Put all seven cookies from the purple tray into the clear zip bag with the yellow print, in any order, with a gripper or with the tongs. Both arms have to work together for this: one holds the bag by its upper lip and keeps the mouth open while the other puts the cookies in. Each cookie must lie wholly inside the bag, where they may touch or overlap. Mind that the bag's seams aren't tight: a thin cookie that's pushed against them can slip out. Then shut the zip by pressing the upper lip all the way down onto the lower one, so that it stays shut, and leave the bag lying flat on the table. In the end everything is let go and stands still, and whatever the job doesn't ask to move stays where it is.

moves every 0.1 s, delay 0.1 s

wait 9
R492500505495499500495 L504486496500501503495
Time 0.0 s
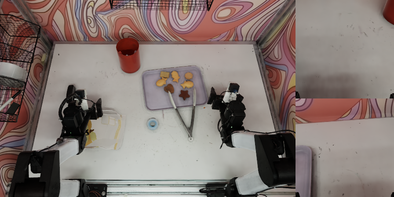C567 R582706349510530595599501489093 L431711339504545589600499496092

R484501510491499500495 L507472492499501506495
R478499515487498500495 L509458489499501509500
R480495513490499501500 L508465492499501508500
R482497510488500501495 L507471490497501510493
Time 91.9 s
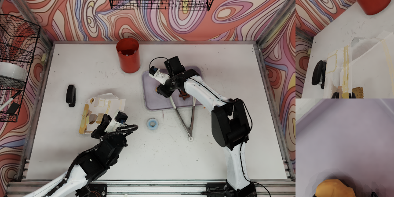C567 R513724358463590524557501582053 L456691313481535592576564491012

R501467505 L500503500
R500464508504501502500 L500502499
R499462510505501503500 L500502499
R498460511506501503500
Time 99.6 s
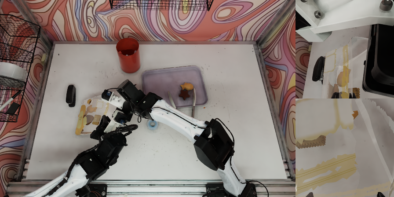C567 R463708323439578513531508595065 L454693313479537590575566490012

R493499506504500502500 L505495501502502498490
R492499506504500502500 L505494501502502498490
R493499506504500502500 L505495501502501498490
R510488504504500502500 L505495501502501498490
R528477503504500502500 L505495502502501498490
R541473502504500502500 L505494502502501498490
R548468500503500501500 L502495502
R548467499503500502500 L493497502501496501490
R537473497 L487500501500494504490
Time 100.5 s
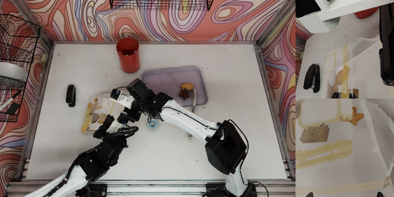C567 R473704323439578515533507594065 L459691313488537592578561486012

R536478498501506501500 L486503500499494506490
R537479502501513501500 L487503499499495506490
R538482505500520500500 L488503499499496506490
R533481511501525501500 L490504499498497506490
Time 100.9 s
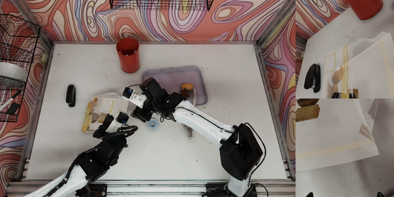C567 R485703323442580517539508592065 L458691313486536592579560488012

R528482517501529501500 L493503498498498505490
R527485517501530501500 L496503498499499504490
R527487517501531501500 L499502499
R528487516501532501500
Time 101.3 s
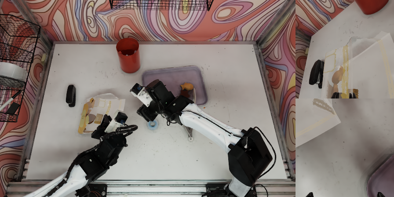C567 R492703326450581529561509579065 L456692313482536591577563490012

R528485516501532501500
R528484516501532501500
R528484515501532500500
R530486513501532499500
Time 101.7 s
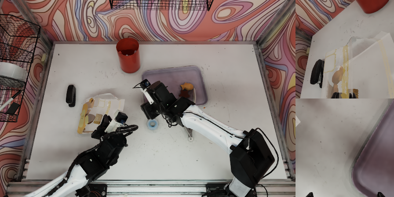C567 R498704329461583540580510559065 L456692313481536591576564490012

R530486512500532499500
R530486512501532499500
R529485513501533499500
R528485514501533499500
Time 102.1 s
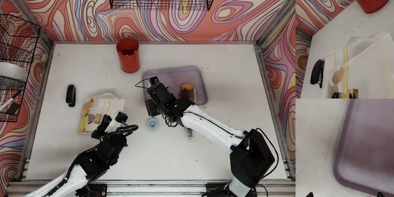C567 R505705332475585547594509533065 L456692313481536591576564490012

R529488514500533498500
R530494513499532497500
R532500510498532496500
R534500510498532495500
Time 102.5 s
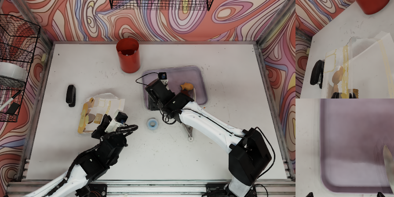C567 R510703336489585551599510505065 L456691313481536592577564491012

R535498510498533495500
R534496510498533495500
R535496509498533495500
R537497508498532495500
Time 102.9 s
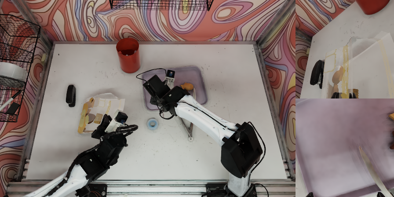C567 R515704339505587548597508476065 L456691313481536592577564491012

R539498506497532494500
R539498505497532493500
R538498505497530493500
R536497502498527493500
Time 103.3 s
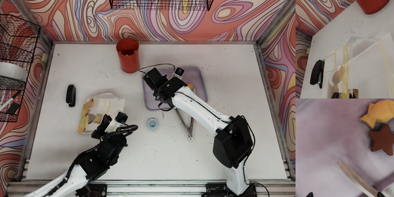C567 R522706343518589542585507448065 L456692313481536592576564491012

R534496500498523493500
R531495499498519493500
R527494499498515493500
R525494498498513493500
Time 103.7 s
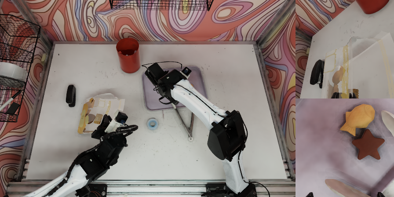C567 R527707345527590535573505431065 L456692313481536591576564491012

R525494498498512493500
R524494498498512493500
R523494499499511493500
R520494497499508493500
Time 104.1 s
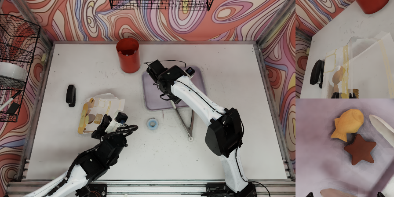C567 R530707346531590530565503424065 L456692313481536592576564490012

R518493496499505493500
R516492496499503493500
R514492497500502493500
R514492497500501493500
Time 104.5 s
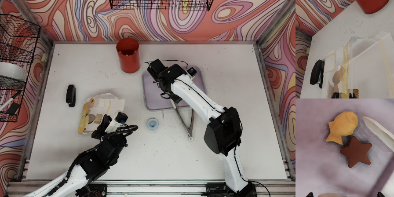C567 R531707346532590528561502421065 L456692313481536592576564490012

R514493497500501493500
R512493497500501494500
R509494499500501496500
R505495500
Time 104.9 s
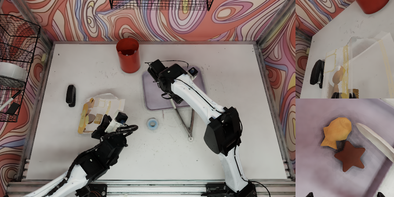C567 R534707346537589527561499420065 L456692313481536592576564490012

R502497500
hold
hold
hold
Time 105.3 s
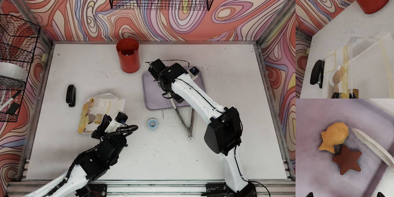C567 R535706346539588527560498420065 L456692313481536592576564490012

R508511505
R518521510 L501501500
R518521510 L501502499
R513518512502498502500 L501503499502499500490
R504513513504497504500 L500502499
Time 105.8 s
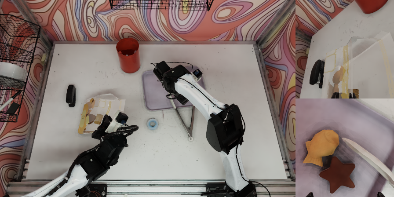C567 R541712346541588523558494419065 L456692313482536591576564490012

R500516510503496503500 L500501500503498500490
R497516508503497503500 L500501500503498499490
R495517507504497503500 L500502499503498499490
R496521505503497503500 L500502499503498498490
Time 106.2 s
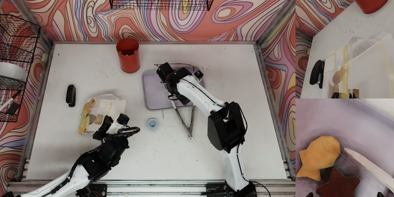C567 R543719348540588525558496419065 L457693312481534592575566491012

R497521504502498502500 L499502500502498498490
R496519505502498502500 L499502500502498498490
R496513505502498502500 L499502500
R497512502 L500502500
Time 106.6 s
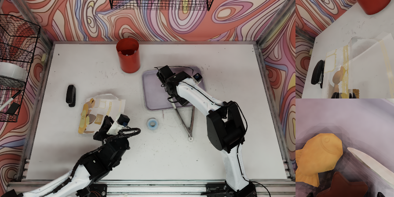C567 R543723349539588527559499419065 L456693312480532593575566494012

R499509501499498501495 L500502500
R499508500499498500495 L500502500
R499508499498498500495 L500502500
R499508499498498500495 L500502500
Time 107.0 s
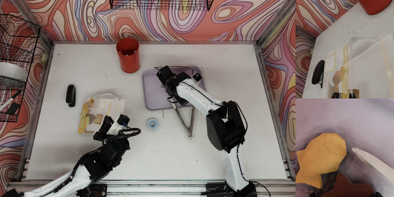C567 R542724350538588528559500419061 L456693312479531593575566495012

R499508498498498500495 L500502500
R500508498498499500495 L501502500
R500508497498499500495 L500502500
R500508497498500500495 L501502500
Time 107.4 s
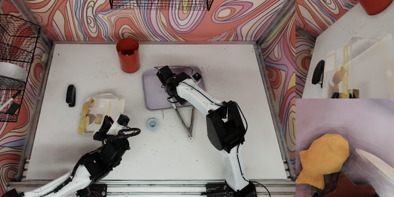C567 R542724350538588529560500420054 L456693312479531593575566495012

R500508496498500501495 L501502500
R500508496497500501495 L501502499
R499508496497500501495 L500502499
R499508496497500501495 L500502499
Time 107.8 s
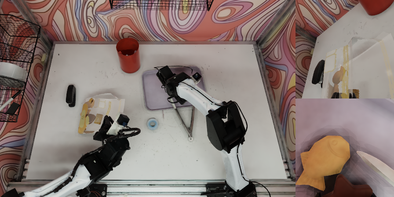C567 R542724351539587530561500420050 L456693312478531593575566496012

R499508495497501501495 L500502499
R499507495497501501507 L500502499
R499507495497501501500 L500502499
R499507495497500501500 L500502499
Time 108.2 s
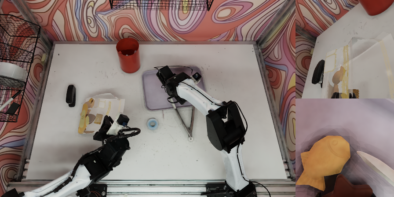C567 R542724351539587530561500420049 L456693312478530593575565496012

R499507496497500501500 L500502499
R499497496497500501500 L500502499
R499488496497501501500 L500502499
R500481496 L500502499
R499481496 L500502499
R500477498 L500502499
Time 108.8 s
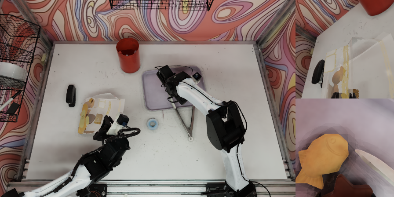C567 R542724350538588527561498420049 L456693312478530593576565496012

R499473502 L500502499
R498470505504500501500 L500502499
R498470506504500501500 L500502499
R499470505504500501500 L500502499
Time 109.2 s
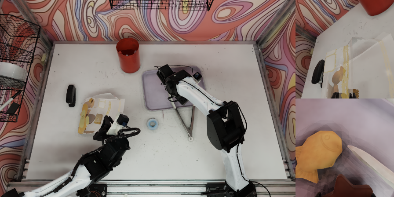C567 R543722348539589524561495421049 L456693312478530593576565496012

R498467506505500501500 L500502499
R498467507505501501500 L500502499
R498467507506501501500 L500502499
R498470507506500501500 L500502499
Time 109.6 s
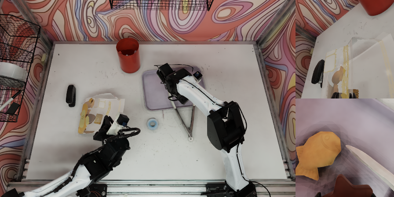C567 R542720348539589523561494421049 L456693312478530593576565496012

R499475505505500501500 L500502499
R499475505505500501500 L500502499
R499475505506501501500 L500502499
R499475506506501501500 L500502499
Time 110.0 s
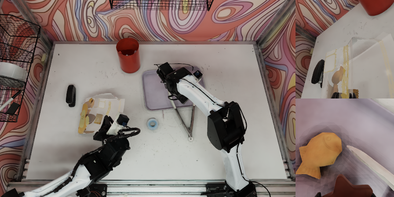C567 R542719348539589523561494421049 L456693312478530593576565496012

R499476506506500501500 L500502499
R499478506506500501500 L500502499
R500482504505500501500 L500502499
R501487503504501500500 L500502499
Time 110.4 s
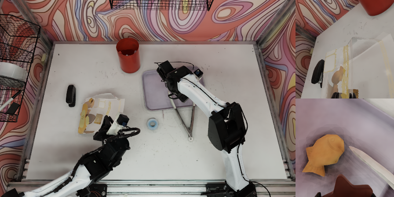C567 R542716349538589525561496421049 L456693312478530593576565496012

R501494502 L500502499
L500502499
R501502500 L500502499
R501503500 L500502499
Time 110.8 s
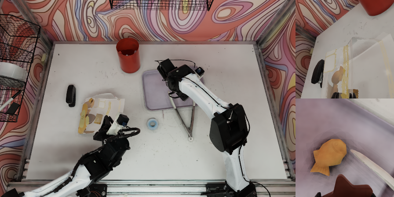C567 R542712350538588527560499420049 L456693312478530593576565496012

R500503500 L500502499
R500503500 L500502499
R500503500 L500502499
R500503500 L500502499
R500503500 L500502499
R500503500 L500502499
R500502500 L500502499
R499503500 L500502499
R499502500 L500502499
R500502500 L500502499
R500502500 L500502499
R500502500 L500502500
R494489497500493501500 L500502500498501500490
R488475495501487501500
R486468494501485501500 L500501500498502499490
R479466491502479502500 L500501500498501498490
R474468488503475503500 L500500500498501497490
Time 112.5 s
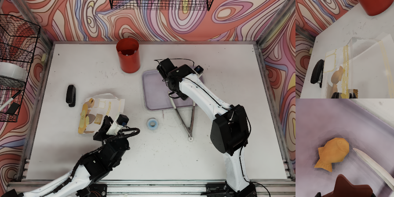C567 R541709350536588530566499425049 L456693312479531593577564496012

R472477486503472503500 L500500501498501496490
R470484486503470504500 L500500501498501495490
R468489489503469504500 L500500502498501495490
R467490492504469505500 L501501502498501495490
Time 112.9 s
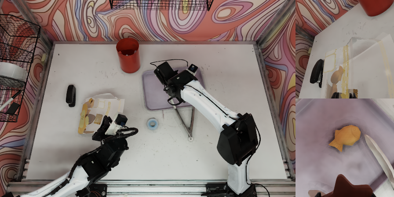C567 R535703345528588540582500443049 L456692312480532593578562495012

R466489493504468506500 L502501502498501496490
R465488493505468506500 L502501501498501497490
R465487493505468507500 L502501501498501497490
R465487493505468507500 L502501501498501498490
